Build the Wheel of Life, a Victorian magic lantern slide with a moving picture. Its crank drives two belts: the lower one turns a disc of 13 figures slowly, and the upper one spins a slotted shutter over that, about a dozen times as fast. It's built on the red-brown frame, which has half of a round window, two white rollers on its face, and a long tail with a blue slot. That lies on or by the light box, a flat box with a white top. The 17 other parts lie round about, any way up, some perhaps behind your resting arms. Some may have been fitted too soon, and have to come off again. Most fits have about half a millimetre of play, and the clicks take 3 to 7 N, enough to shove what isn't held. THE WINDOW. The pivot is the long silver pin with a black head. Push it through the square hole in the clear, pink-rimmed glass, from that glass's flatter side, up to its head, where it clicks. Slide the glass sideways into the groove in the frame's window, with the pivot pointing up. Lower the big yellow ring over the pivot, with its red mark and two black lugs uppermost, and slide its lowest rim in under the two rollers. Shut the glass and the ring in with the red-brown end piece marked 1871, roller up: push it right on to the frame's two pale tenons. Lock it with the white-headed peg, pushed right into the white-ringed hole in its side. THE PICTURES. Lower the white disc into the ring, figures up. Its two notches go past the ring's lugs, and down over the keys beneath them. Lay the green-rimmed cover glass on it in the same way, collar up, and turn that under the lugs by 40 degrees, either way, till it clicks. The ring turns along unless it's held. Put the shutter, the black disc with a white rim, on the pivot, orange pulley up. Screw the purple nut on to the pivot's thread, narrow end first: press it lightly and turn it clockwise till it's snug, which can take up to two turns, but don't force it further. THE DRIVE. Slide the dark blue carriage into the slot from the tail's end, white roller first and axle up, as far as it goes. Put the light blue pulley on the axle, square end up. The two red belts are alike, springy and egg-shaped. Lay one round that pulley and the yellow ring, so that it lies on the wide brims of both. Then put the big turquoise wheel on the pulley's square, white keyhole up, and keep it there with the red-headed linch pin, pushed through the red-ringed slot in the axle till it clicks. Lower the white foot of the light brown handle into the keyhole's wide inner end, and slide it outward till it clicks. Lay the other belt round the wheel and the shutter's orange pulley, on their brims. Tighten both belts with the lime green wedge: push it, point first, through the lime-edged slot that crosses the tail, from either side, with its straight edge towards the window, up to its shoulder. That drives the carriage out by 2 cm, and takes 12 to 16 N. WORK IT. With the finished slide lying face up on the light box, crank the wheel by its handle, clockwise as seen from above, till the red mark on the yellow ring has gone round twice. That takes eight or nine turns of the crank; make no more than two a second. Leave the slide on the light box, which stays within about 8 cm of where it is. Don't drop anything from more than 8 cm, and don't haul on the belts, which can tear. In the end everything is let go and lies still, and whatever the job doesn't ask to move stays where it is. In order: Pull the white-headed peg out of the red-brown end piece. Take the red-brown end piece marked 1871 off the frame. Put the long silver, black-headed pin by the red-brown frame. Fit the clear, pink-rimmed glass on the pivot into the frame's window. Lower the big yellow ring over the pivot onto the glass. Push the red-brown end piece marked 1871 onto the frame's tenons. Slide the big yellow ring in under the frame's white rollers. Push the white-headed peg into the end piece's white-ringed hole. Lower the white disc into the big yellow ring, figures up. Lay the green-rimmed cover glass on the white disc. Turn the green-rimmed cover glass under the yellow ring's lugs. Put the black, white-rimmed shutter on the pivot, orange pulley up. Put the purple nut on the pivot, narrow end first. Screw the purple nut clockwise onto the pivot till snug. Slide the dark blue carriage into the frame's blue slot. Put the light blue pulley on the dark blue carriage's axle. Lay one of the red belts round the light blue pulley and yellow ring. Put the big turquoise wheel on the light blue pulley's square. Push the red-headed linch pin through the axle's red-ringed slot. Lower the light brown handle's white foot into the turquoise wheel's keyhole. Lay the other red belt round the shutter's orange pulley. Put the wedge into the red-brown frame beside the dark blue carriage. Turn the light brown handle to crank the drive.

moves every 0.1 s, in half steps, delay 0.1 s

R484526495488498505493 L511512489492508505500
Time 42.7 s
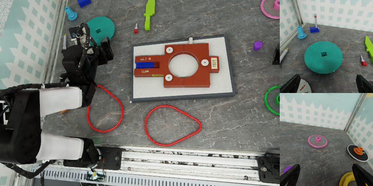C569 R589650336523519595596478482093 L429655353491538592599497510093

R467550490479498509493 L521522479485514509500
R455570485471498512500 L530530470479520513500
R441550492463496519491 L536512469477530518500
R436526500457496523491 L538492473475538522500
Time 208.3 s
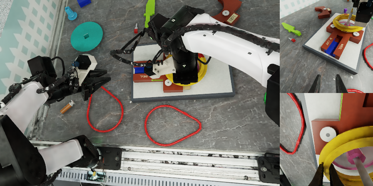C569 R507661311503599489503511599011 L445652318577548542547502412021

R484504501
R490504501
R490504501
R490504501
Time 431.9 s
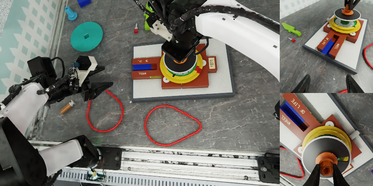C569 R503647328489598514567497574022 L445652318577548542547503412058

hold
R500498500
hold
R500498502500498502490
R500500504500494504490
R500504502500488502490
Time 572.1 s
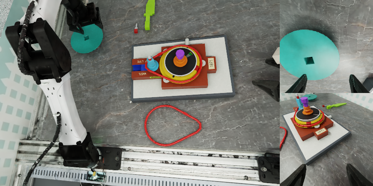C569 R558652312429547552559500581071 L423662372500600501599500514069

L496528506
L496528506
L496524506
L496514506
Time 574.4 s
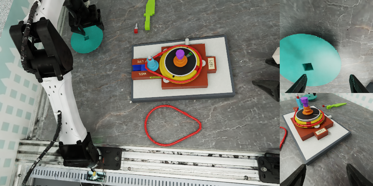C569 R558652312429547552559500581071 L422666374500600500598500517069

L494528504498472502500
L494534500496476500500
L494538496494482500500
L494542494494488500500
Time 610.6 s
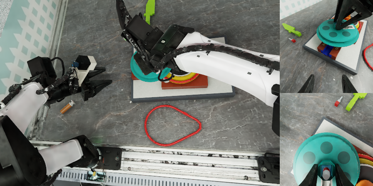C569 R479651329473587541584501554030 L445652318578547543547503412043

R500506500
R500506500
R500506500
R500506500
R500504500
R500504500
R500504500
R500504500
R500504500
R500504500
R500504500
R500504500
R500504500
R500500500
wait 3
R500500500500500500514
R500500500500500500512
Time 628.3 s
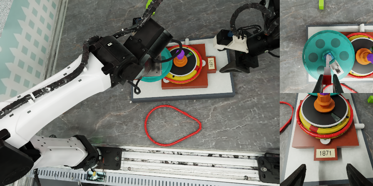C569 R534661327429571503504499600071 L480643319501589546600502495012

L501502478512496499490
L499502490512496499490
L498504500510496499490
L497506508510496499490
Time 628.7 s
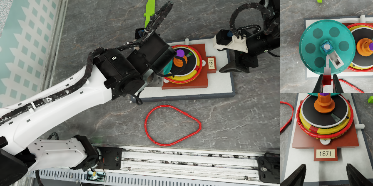C569 R534661327429571503504500600071 L480646315501588547600502494012

L499508508508496499490
L499510508508498501490
L499510508508498501490
L497508508508498501490
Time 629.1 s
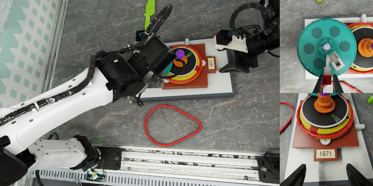C569 R534661327429571503504500600071 L481648315502588548600501494012

L496504506506498502490
L496500506506498504490
L496496506506496504490
L494498506506496504490
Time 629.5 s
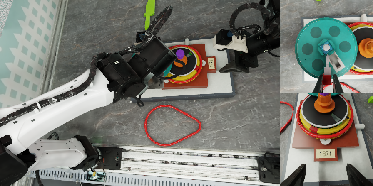C569 R534661327429571503504500600071 L481649316502588548600501494012

L496498506506498504490
L496498504504498504490
L496500502
hold
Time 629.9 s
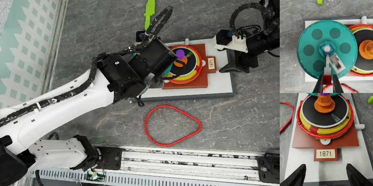C569 R534661327429571503504500600071 L480648316501587550600502495012

hold
hold
hold
hold
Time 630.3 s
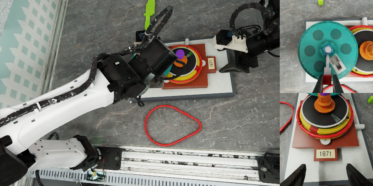C569 R534661327429571503503500600071 L480648316500586551600502496012

R488512501
R480522501
R476528500
R482528497
R488528497
R490526495496504498500
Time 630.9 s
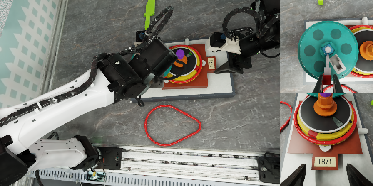C569 R530664327429570502501498600071 L480648316500586550600502496012

R490526495496504498500
R489526493494504498500
R491526493494504498500
R493526492494504498500
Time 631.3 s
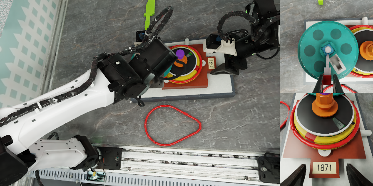C569 R527666328429570502501498600071 L480648316500586550600502496012

R497520492496504498500
R501516492
R503514492496504500500
R503512492496504500500
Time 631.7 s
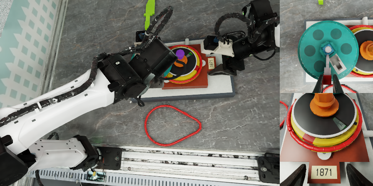C569 R527667328429570502502498600071 L480648316500586550600503496012

R503512490494504498500
R503508492
R502504498
hold
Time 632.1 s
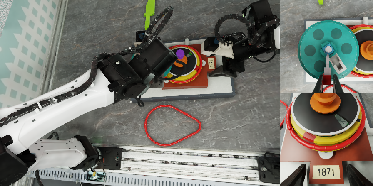C569 R527668327429571502503500600071 L480648316500586550600503496012

hold
hold
R500500498500500500460
R500500500500500500460
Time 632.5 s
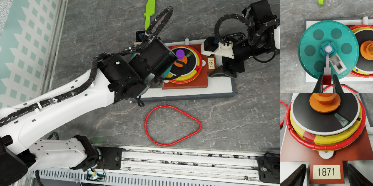C569 R527669327430571502503501600052 L480648316500586550600503496012

R500500500500500500460
R500500500500500500460
R500500500500500500460
R500500500500500500460
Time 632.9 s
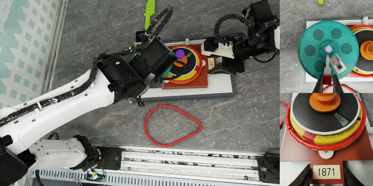C569 R527669327430571502503501600050 L480648316500586550600503496012

hold
hold
hold
hold
L502500500
L502502500
hold
hold
hold
hold
L502500500
L504500500
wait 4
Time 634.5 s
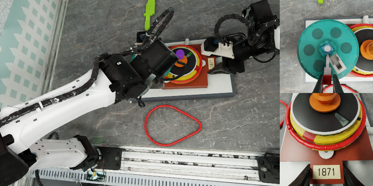C569 R527669327430571502503501600050 L480649316500587550600503495012

hold
L500498504
L500496506
L501496508
L501496510
L501496510
L503494510
L503492512
L503492514
L503492516
L503492516
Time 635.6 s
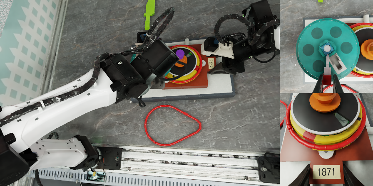C569 R527669327430571502503501600050 L480649316500587549600503496012

L503492516
L503492516
L503492514
L503492512
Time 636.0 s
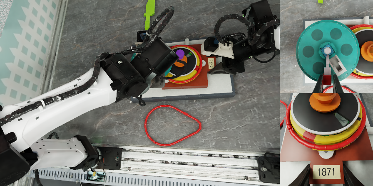C569 R527669327430571502503501600050 L480649317500587550600503496012

L503492512
L503492512
L503492510
L503492508
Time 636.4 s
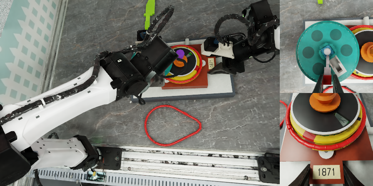C569 R527669327430571502503501600050 L481649318500587549600503495012

L502494504
L502494502
L502494502
L502496502
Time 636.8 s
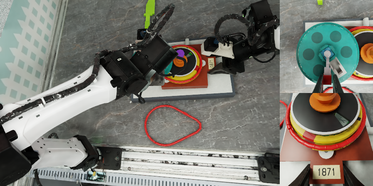C569 R527669327430571502503501600050 L481649318500587549600503495012

L502496502
L502496502
L502496502
L502496502
L502496502
L502496502
L502496502
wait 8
L503494508504498498490
L503492514506498496490
L505490520508498495490
L506490524508498495490
L506488528510498495490
L506486532510496495490
L506484534512496495490
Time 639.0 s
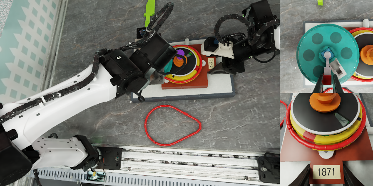C569 R527669327430571502503501600050 L480649319500587549600502495012

L508484536514496495490
L508482536514496493490
L509480540516496493490
L509480540516496493490
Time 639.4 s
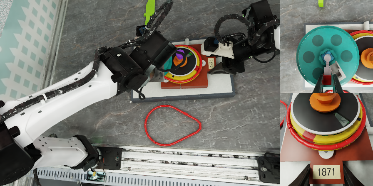C569 R527669327430571502503501600050 L480649321500587550600502497012

L509478540516496493490
L511476541516496493490
L511474541518494493490
L511474537518496493490
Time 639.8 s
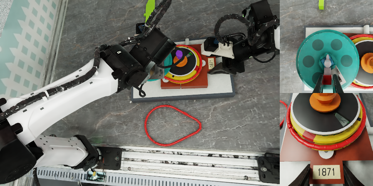C569 R527669327430571502504501600050 L480649323500587550600502498012

L508474534518496493490
L508474532518496493490
L510474531518496493490
L508474532516496493490
L510474531516496493490
L510476531516496493490
L510476527516496495490
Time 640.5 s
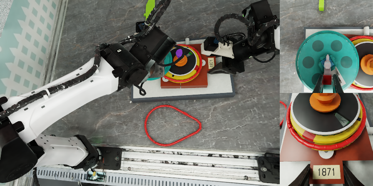C569 R527669327430571503504501600050 L481649324500586551600501498012

L510476523514498495490
L507478522514498495490
R500498496 L507478520512498495490
R500498496 L507480518512498495490
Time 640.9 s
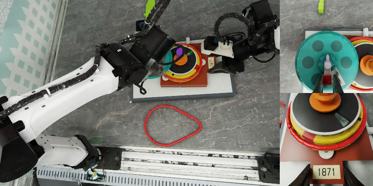C569 R527669327430571503505501600050 L481648325501585552600501498012

R498498496 L505480516510496495490
R498498494 L503482514510496497490
R498500494 L503482512508496497490
R498500494 L503484512508496497490
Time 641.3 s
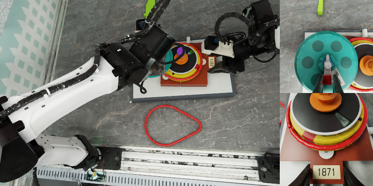C569 R527669328430571504506501600050 L481648326501585553600500498012

R498498494 L503486510508496497490
R498500494 L503488508506496498490
R497500492 L501490508506496498490
R497500492 L501492508506496498490
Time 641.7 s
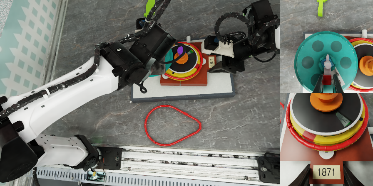C569 R527669328430571504506500600050 L481647326501584554600501497012

R498500494 L501492508504498496490
R498500494 L501492508504498496490
R498500494 L500498498500498498490
R498500494 L499502492498500498490
R498500494 L499502492
R498500494 L499506486494502500490
R498500494 L497510482492502501490
R498500494 L497510480492504503490
R498500494 L496514476488504503490
R498500494 L494516470486506503490
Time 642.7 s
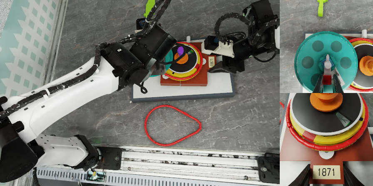C569 R527669328430571504505500600050 L482647326500584554600501498012

R498500494 L494518470486506503490
R498500494 L494518470486506503490
R498500494 L494518470486506503490
R498500494 L494518470486506503490
R498500494 L494518470486506503490
R498500494 L494518470486506503490
R498500494 L494518470486506503490
R498500494 L494518472486506503490
R498500494 L494518476486506503490
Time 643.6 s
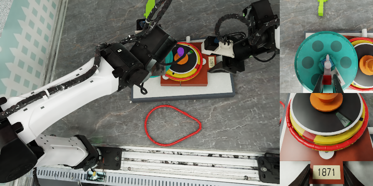C569 R527669328430571504504499600050 L481647325500584554600501498012

R498500494 L495520478488504503490
R500500494 L497520480488504503490
R500500494 L497518482490504503490
R500500494 L495518484490504503490
